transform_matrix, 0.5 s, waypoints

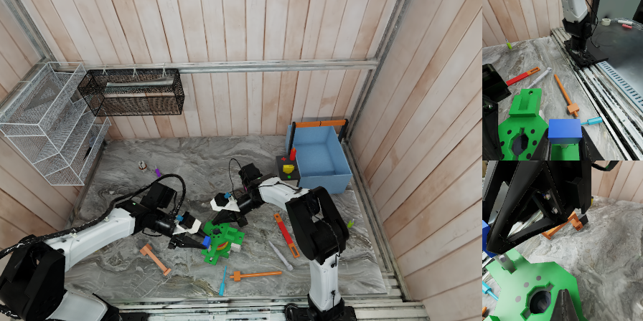R 268 0 124, -33 86 -39, 93 36 0, 0. L 187 26 162, -30 -87 -39, -94 33 -2, 26. Camera -115 -96 903, 63 1 -78, -2 -100 -3
right matrix: -0.139 0.934 -0.330 0.268 0.363 0.358 0.860 0.000 0.921 0.000 -0.389 0.124; gripper: 0.000
left matrix: -0.145 -0.943 -0.299 0.187 -0.362 0.332 -0.871 0.026 0.921 -0.019 -0.389 0.162; gripper: 0.026

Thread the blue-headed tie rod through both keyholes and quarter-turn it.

right matrix: -0.133 0.940 -0.315 0.269 0.429 0.341 0.837 -0.005 0.894 -0.024 -0.448 0.108
left matrix: -0.141 -0.942 -0.303 0.189 -0.373 0.334 -0.865 0.026 0.917 -0.009 -0.399 0.143; gripper: 0.000
